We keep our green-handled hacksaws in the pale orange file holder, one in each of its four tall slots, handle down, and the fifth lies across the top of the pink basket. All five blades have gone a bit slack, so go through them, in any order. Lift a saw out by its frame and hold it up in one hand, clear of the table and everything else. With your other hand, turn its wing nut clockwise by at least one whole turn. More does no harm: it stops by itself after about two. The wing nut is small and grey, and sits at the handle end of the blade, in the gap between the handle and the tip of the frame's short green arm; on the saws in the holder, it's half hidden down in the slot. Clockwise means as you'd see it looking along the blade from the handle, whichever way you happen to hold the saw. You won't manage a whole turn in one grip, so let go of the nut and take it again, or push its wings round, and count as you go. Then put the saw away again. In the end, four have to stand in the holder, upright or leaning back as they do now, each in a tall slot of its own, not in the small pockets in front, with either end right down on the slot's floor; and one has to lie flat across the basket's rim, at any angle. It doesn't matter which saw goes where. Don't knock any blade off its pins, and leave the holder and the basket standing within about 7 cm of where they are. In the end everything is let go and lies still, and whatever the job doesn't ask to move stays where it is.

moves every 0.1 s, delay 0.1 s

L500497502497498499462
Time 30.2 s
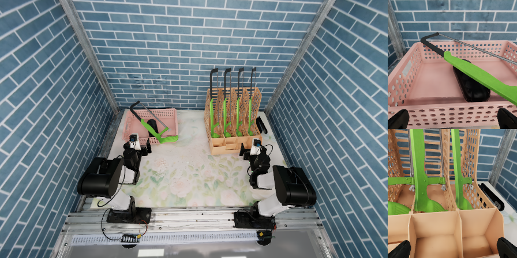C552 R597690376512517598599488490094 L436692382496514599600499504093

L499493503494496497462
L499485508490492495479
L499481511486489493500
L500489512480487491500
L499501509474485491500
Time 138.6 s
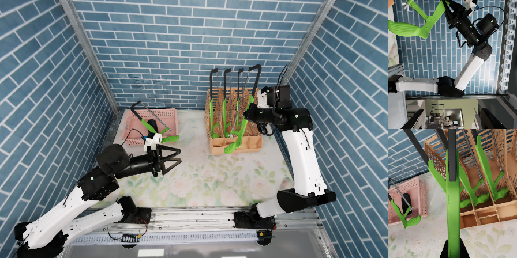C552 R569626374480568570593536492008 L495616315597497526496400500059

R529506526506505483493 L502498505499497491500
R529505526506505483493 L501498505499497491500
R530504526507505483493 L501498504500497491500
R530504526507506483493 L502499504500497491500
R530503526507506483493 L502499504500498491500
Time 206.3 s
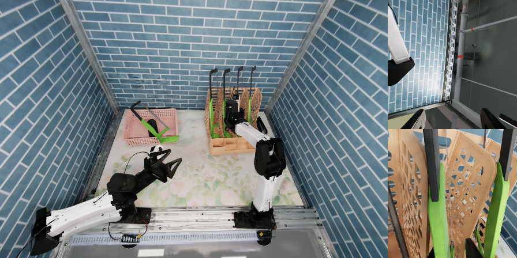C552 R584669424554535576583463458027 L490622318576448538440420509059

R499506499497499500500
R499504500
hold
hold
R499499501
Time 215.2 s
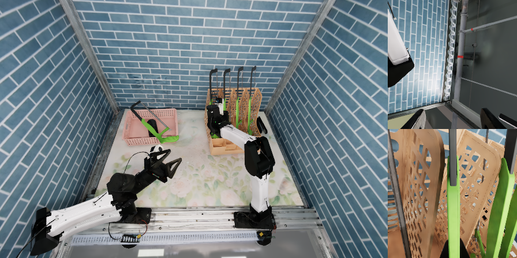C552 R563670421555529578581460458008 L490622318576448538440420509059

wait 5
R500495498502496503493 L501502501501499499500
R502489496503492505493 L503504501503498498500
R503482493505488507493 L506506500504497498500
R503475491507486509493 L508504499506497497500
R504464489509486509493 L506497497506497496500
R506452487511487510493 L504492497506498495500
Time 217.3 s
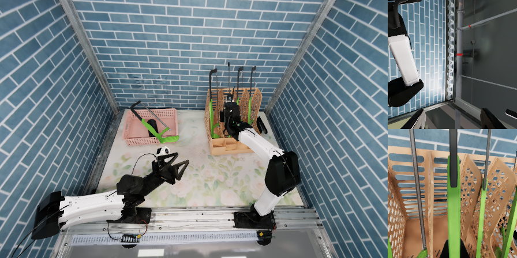C552 R563655411521538590597478487008 L496623316574444537439421503059

R514435486515507499493 L503491498
R514427476514507500493 L504489497
R514431478515507500493 L502488496
R514426471514507501493 L503487496501502499500
R514434478515507501493 L502489498
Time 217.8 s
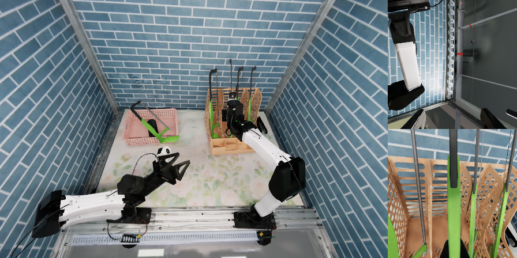C552 R564647406520538590597478488008 L497622316574444536439421503059

R515431475515507502493 L504489498500501501500
R512430472514505510493 L506488496500502501500
R511431477515505510493 L505489496
R510431484518505509493 L503491498
R507430482518503513493 L504492498499501501500
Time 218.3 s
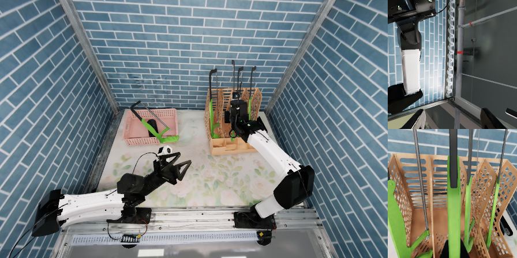C552 R564643398517543588598483490008 L498620315575444535440420504059

R503435479516500518493 L504490497499502501500
R500436476514498524493 L505487495499502501500
R498434475515497527493 L503487496500502501500
R497436476516496528493 L503489496500502502500
R497440478515496529493 L502491497
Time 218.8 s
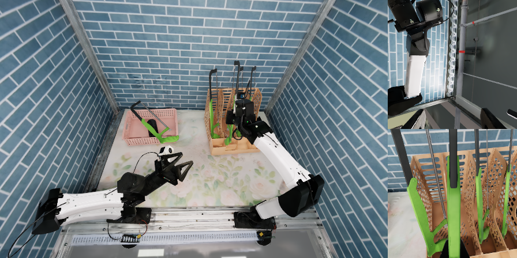C552 R560640390499550587600506498008 L500619314577447534442419506059

R497443479515496529493 L502492497501502502500
R495449479513495528493 L499491496
R494454479512495528493 L497491497502503500500
R493455480512494527493 L496492497503503499500
R493454481513494528493 L496494497503503499500
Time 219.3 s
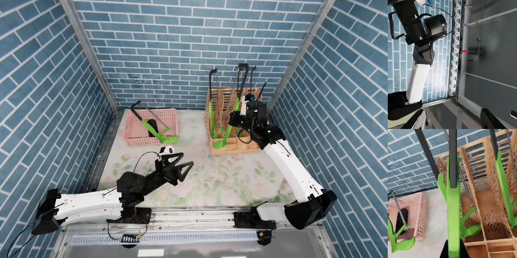C552 R556637381475550583592539504008 L500619313579448533443418506059

R493451482513494528493 L495496498503502499500
R493448483514494528493 L493499498503502499500
R492444485516493529493 L492502499503502499500
R492443486517493529493 L493506499503502499500
R492441487518493529493 L493506499504502498500
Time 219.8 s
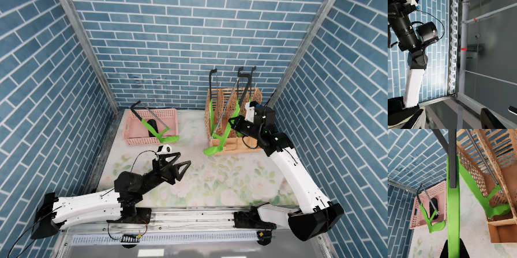C552 R552638373453546575574567505008 L497619313578446532443418503059

R492437487518493529493 L491505498504502497500
R492435487519493529493 L491505498504502497500
R492435486519494529493 L490503498504503496500
R492436485520494529493 L489502497504503496500
R492436483519494529493 L490501497504503495500
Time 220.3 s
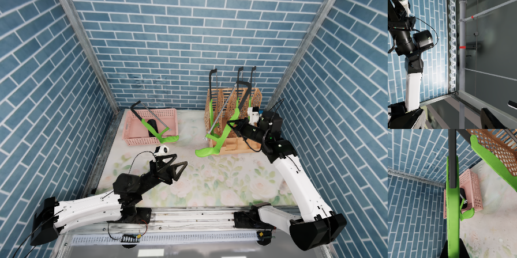C552 R548636368436533569550587504008 L495622314577444530442419499059

R493436482520494529493 L491501495503504496500
R494435481520494529493 L492500496502504496500
R494436477521495529493 L493499496501504497500
R495437475521495530493 L494498495501504497500
R493438470521495530493 L496496493499505497500
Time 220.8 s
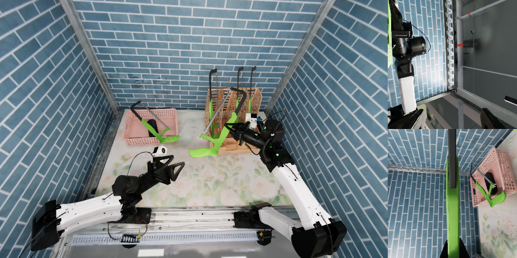C552 R543633361423512562515599500008 L492624314576441528439421498059

R492439467522495531493 L499495493498505498500
R489441460522494531493 L502492491496506499500
R489443455522495532493 L505489490494507501500
R492445454523496531493 L508484490492508502500
R496445457523499529493 L508481492492507502500
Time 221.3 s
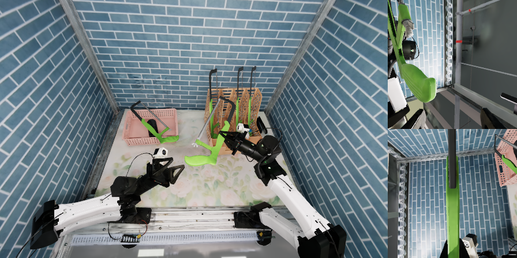C552 R532635348414491550486599495008 L493622310577441524439421504059

R503446465523503527493 L509484495491505502500
R507447471522506524493 L509488497492504503500
R511449476521507522493 L507489498493503502500
R515450481520509520493 L506490500494502502500
R517451484520510519493 L505492499494502502500
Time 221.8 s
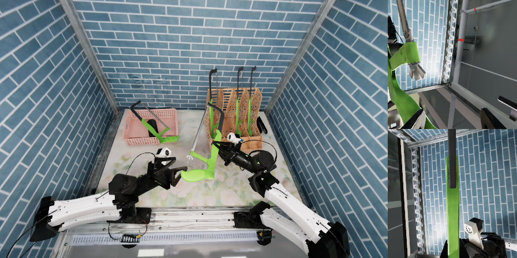C552 R526635338412477543473596495008 L495617308580444523441420513059

R517452485519510518493 L505492499495502501500
R517453485519510518493 L504492499495502501500
R518454486518509518493 L504492500496502501500
R518454486518509518493 L503491499496502501500
R519453487518509518493 L503491499496503500500
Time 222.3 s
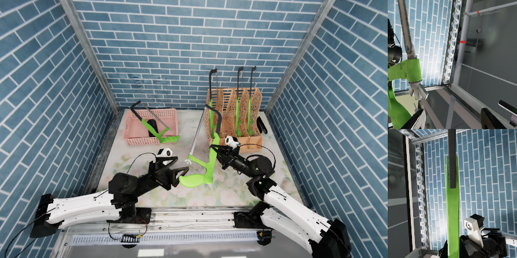C552 R524635335413473541469595495008 L497616308581447524443420516059

R520452489518510517493 L502492499496502500500
R522451491518510516493 L502494500497502500500
R523452493517511516493 L501494500
R523453493517511516493 L500494500
R522453493517510515493 L500493500
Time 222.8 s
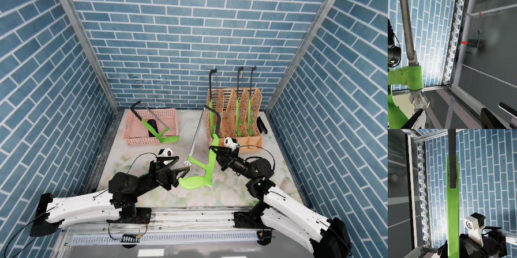C552 R523635334413472541467594496008 L497616307582448524444420518059

R522454493517510515493 L500494499
R521456493516509514493 L500497499
R517461494514508512493
R513470496511506510493
R509478497508504507493
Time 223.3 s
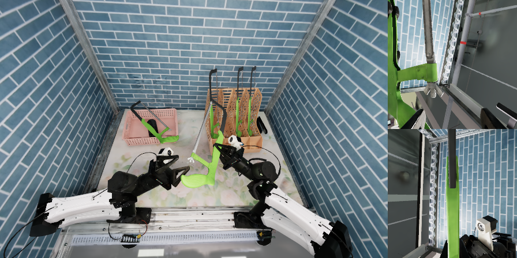C552 R527627333419461544459591507008 L497614307582448524443420520059

R506483497506502505493
R503489497505501503493
R502492498503500502493
R500496499
hold
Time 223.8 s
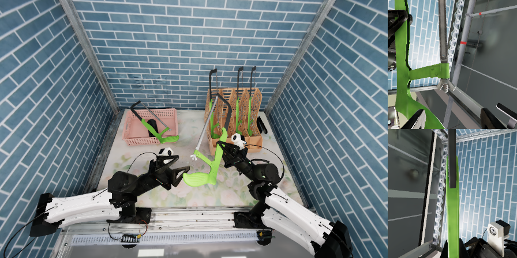C552 R529623332422454543455588513008 L497614307582448524443420520059

hold
hold
hold
hold
hold
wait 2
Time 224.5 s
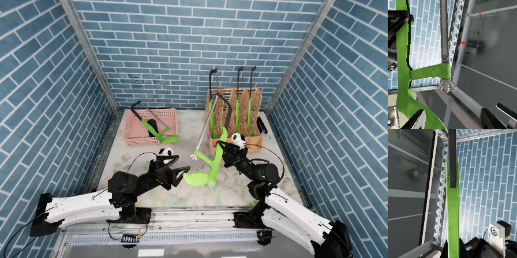C552 R529623333423454543455588514008 L497614307582448524443420520059

hold
R499502500
hold
hold
hold
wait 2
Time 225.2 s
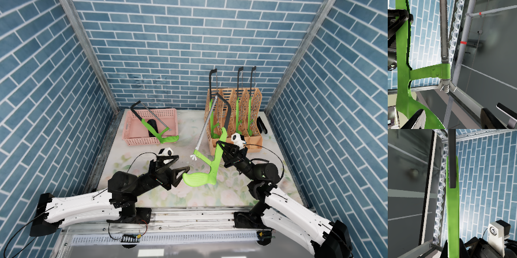C552 R528623333422455543456589513008 L497614307582448524443420520059

hold
hold
hold
R499501500502500505493 L510498503499502496490
R498504500504500510493 L521497505497504493490
R498505500505501512493 L527493507496504491490
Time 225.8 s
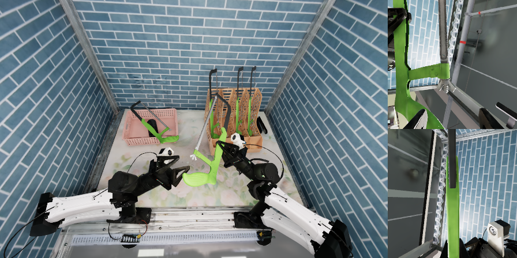C552 R528623333422453542454588513008 L499614307582447523443421521053

R502507499505502513493 L523486507495503488500
R506504498504503510493 L506478502497502487491
R504504496504502505493 L501486500498501492493
R503506496 L499496502497500497500
R503506498 L499499503497499498500
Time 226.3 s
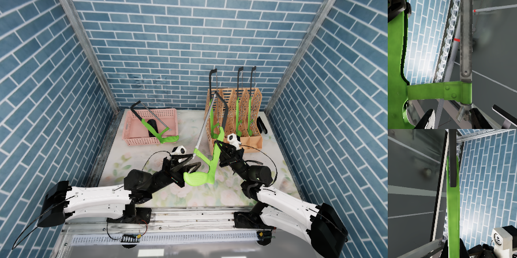C552 R527623333428443540444581516008 L507612309578442522438426525040

R502509499 L499499504497499499500
R501510500 L499499504
R500509501 L500500504498499499494
R500506501 L500500503499500499494
R501502501
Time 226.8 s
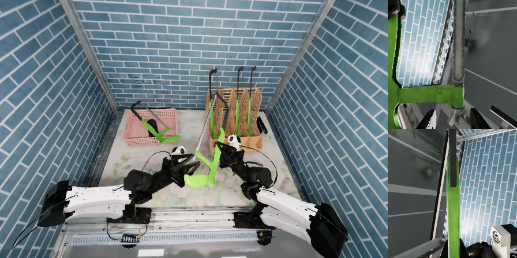C552 R527624333429443540444581517008 L507612309577441523437427526036

hold
hold
hold
L500501500500500501465
L501501500500500501465
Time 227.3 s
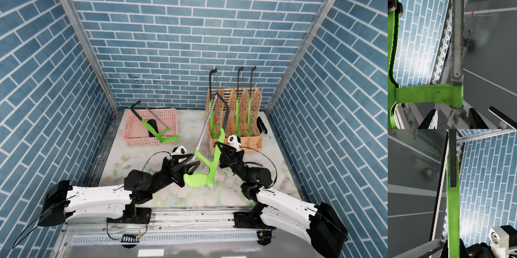C552 R527625333429443541445581518008 L507611309576440524435428526015

L502503500500500502485
L502503499500500502493
L502503500500500502493
L502503500500500502493
R502496500497499494493 L502503500503500508493
R503493499495499488493 L503504499505500514493
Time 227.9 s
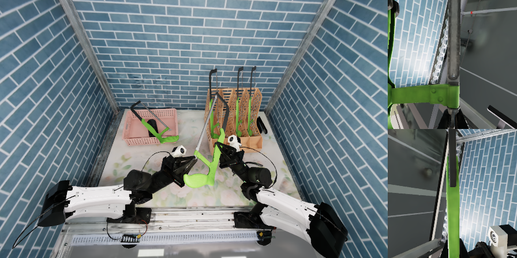C552 R527625333429443541445582517008 L507611309577441523436428527007

R503489498493498480493 L503504499508500521493
R501485499492497476493 L502502499510500523493
R499485500490497474493 L502503500510500525493
R499489500488497473493 L502507500510500527493
R498493500487497472493 L503510499510501528493
